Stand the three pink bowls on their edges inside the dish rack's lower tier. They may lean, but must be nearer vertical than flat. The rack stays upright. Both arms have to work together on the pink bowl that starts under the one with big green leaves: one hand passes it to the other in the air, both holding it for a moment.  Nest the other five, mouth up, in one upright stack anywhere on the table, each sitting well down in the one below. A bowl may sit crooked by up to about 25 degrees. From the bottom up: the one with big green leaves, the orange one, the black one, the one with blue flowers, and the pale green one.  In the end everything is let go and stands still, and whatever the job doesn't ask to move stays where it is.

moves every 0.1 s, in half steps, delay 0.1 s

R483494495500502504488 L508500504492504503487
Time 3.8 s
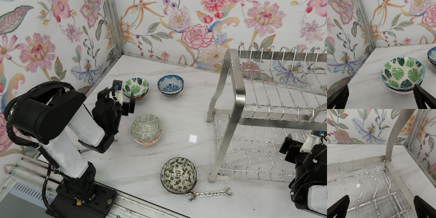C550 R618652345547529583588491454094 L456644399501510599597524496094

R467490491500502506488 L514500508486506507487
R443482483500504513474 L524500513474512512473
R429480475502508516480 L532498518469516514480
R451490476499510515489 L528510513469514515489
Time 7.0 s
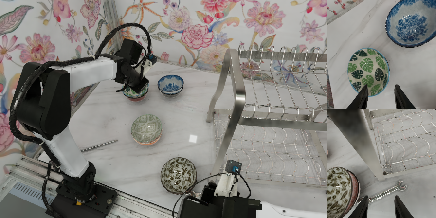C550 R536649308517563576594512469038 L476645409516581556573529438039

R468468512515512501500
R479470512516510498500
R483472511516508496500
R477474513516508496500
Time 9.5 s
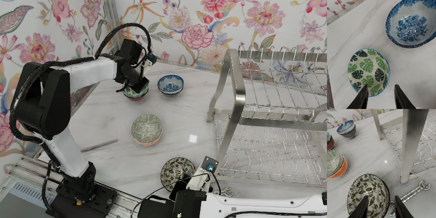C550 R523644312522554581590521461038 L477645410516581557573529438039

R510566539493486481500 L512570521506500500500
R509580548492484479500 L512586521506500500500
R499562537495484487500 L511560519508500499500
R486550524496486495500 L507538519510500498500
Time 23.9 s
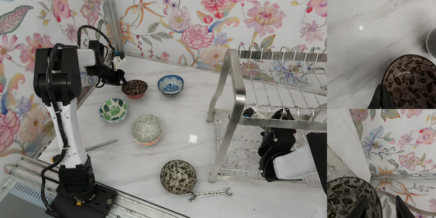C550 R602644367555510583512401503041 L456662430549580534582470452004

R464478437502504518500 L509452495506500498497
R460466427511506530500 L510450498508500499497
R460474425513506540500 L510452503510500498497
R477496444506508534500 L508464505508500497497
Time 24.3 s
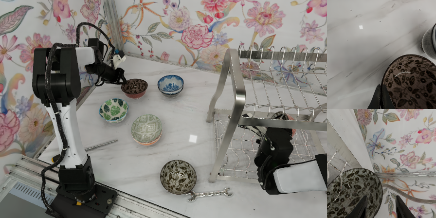C550 R594639357553512584522402500041 L457658429549580535582471452004

R479510442503508537500 L504484505
R476518434502508540500
R479518442501506532500 L500506500
R483514442504508533500 L500506500
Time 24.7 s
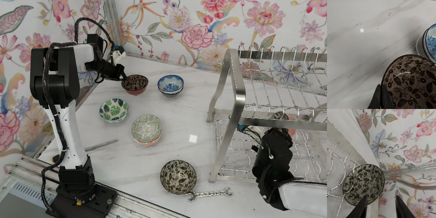C550 R589638348550517585538408496041 L457655429549579536582471451004

R489520447503508531500 L500506500
R486520443502506529500 L500506500
R493514458502506523500 L501506502
R495514463501508519500 L503506501
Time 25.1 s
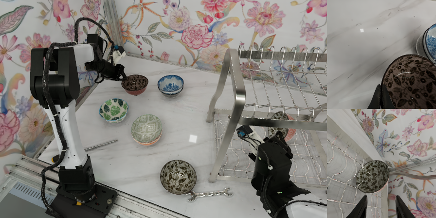C550 R585639341548521585550414493041 L457655429549579536582471451004

R498516467500508517500 L503506501
R498514467501506515500 L502506499
R502510470503506514500 L500506500
R501508474502506512500 L500506500
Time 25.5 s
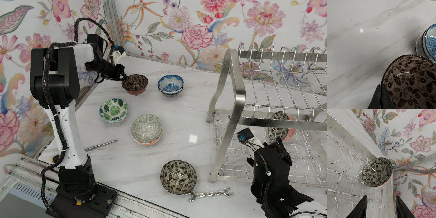C550 R584641337548523585556417491041 L457655429550579536582471451004

R500508477502504512500 L500506500
R500506477502504512500 L501506502
R502506476502504510500 L500506500
R504506482501504508500 L500506500
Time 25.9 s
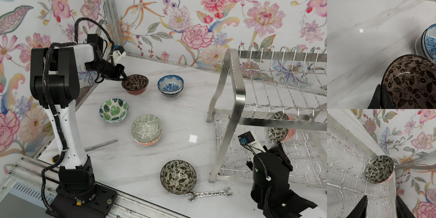C550 R582641334547524585560420490041 L457655429550579536582470451004

R506506487500504504500 L501504502
R507506491
R506504493
R506502493
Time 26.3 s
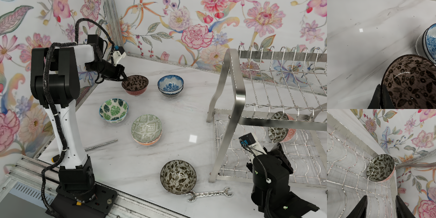C550 R582641333547525585561421490041 L457656429550579536582470451004

R506502493
R504502494
R503500497
hold
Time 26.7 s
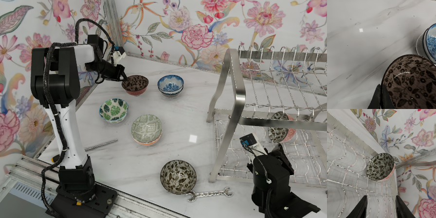C550 R583642333548525584561422489041 L457656429550579536582470451004

hold
hold
hold
R494502489503500508500 L508488480501500497497
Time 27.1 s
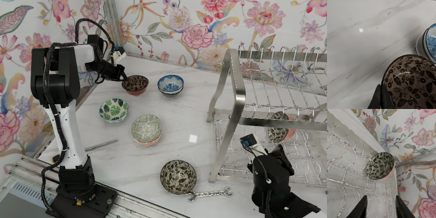C550 R583642333548525584561421489041 L457656429550579536582470451004

R490506478504500516500 L516478458500500494497
R483510466505500519500 L526468433500502489497
R485516459506502521500 L537450414501502487497
R487522458502502518500 L542436418505504485497
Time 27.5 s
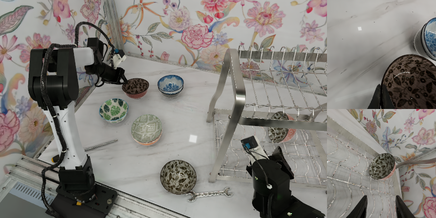C550 R580641329543525586568428487041 L459656422552579534581467452004

R487526458500502517500 L544434422507502485497
R485524459499502515500 L541442421505502483497
R484524461500500513500 L538456418501502485497
R482520464499498509500 L539460415500502483497
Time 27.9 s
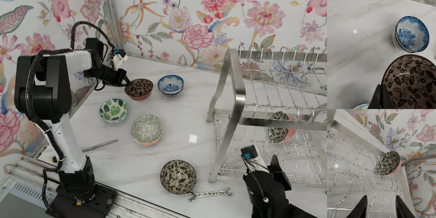C550 R574643322537527589576437488041 L466646409558574535578462450004

R479518465498498507500 L540460413500502483497
R479516467498496505500 L539462415500502483497
R472506470498494505500 L541466415502502482497
R467494474498492507500 L543472414502500482497
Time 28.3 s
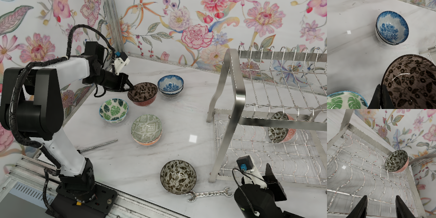C550 R570646318531530590578438493041 L471642399563570535575458449004

R462484478499490509500 L541480415502500482497
R452478479495488510500 L542484416502500482497
R443478478493486509500 L541488419502500482497
R439476480491486510500 L537492422503500484497
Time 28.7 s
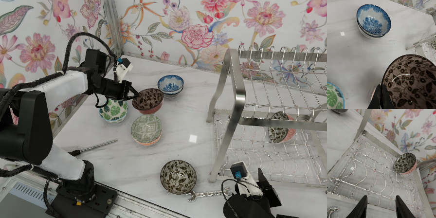C550 R560644314519533592582443503041 L477640385568565534571453448004

R435476479487486511500 L538496424503500486497
R432476478483488513500 L537498427503498486497
R423476477479486512500 L535500427503496486497
R449488483484490508500 L519500454504494492497
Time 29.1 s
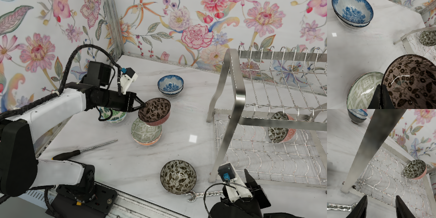C550 R548639311509539592585449514041 L485640371574560531566448446004

R451488484482494509500 L518502457505492492497
R446486486480496509500 L521506454506492493497
R429476486479496512500 L525512442505492492497
R423472494480500514500 L514506463504492494497
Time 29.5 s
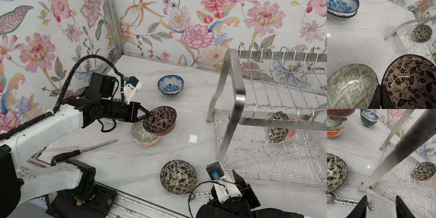C550 R538636310504546589587455520041 L490640360577557529562445444004

R428476501479504512500 L501500497505486496497
R440476505481506511500 L492500518506484500497
R443476519483508513500 L492502518506488500497
R448476532485512512500 L493502515508490499497
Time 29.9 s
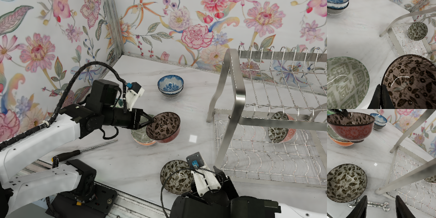C550 R526631310501553585590463522041 L491640358577556531563444446004

R454478536486512509500 L494502513508492499497
R453478547487514511500 L495502508506494500497
R458478554486514509500 L496498508506496500497
R459480558488514509500 L500496504
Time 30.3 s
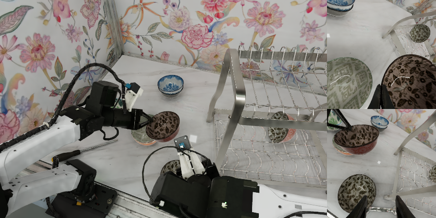C550 R519627318504557582594471515041 L490641360576555534564445447004

R462480565488512509500
R465484568488510509500
R467484574488510509500
R469484578490508508500
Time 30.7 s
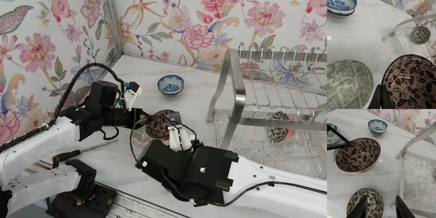C550 R513623330507559580597479507041 L490640360576555536565446446004

R469486573489504506500
R473490565489502504500
R481496546490498502500
R482502537491496499500
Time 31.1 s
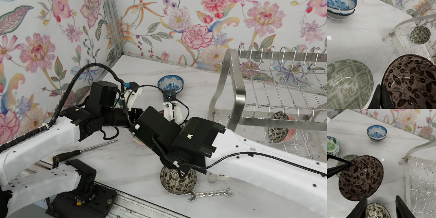C550 R509619341508562578599485502041 L490640360576555536565446446004

R485504533493496498500
R483502534493498498500
R484502532494498500500
R489502528494498500500
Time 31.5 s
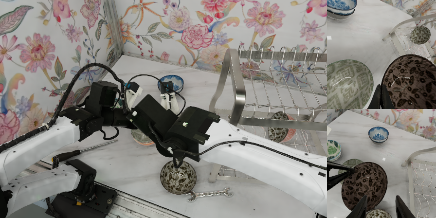C550 R507619345507563578599487501041 L490640360576555536565446446004

R490504525495496498500
R489504523495496498500
R489504523495496498500
R489504523496498500500
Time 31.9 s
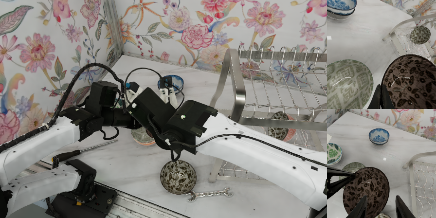C550 R506618348507563577599488501041 L490640360576555536565446446004

R492504518495498498500
R492506514495496498500
R495508508495496498500
R496508508494496496500
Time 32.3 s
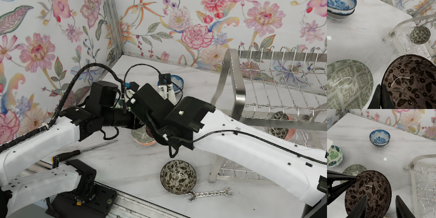C550 R505618349506563577599489501041 L490640360576555536565446446004

R496508508494496496500
R496508508496496495500
R498508507
R499506503
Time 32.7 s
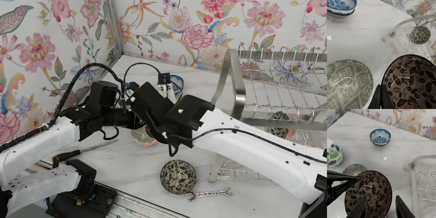C550 R505619350507564576599488502041 L490640360576555536565446446004

hold
hold
hold
hold
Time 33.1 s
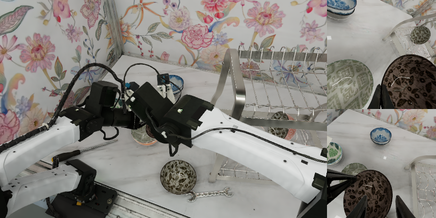C550 R505619350506565576599487503041 L490641360576555536565446446004

R508512510498502505500
R516526520496504506500
R523542528495504508500
R525552527493502509500
R516550520495500508500
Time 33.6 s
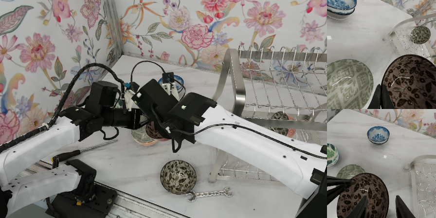C550 R509624354508568573599488500041 L490641360576555535565446446004

R506530515498498511500
R499520509502498510500
R497518503503498508500
R496518500502498506500
